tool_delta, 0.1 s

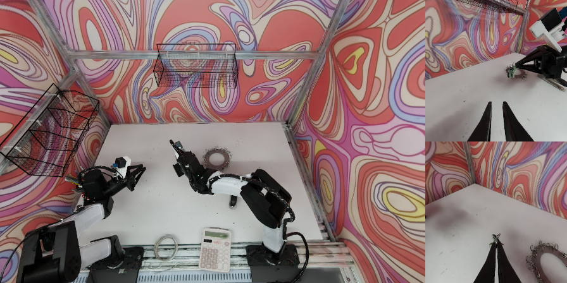R -151 711 490, -50 39 77, 82 -5 56, 2. L -308 709 430, 63 17 76, 77 -3 -64, 17. Camera 873, 0 77 63, 100 0 0

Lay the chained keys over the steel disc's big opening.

R476529485500476503498
